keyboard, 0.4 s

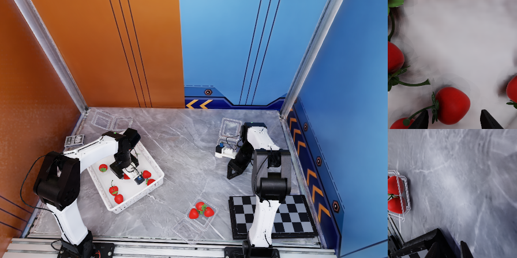R 150 841 436, -39 87 -29, 50 47 73, 22. L -311 871 464, -13 99 0, -66 -9 -75, 54. Camera 920, -1 77 64, 100 1 0

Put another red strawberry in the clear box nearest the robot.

L> a1 f6
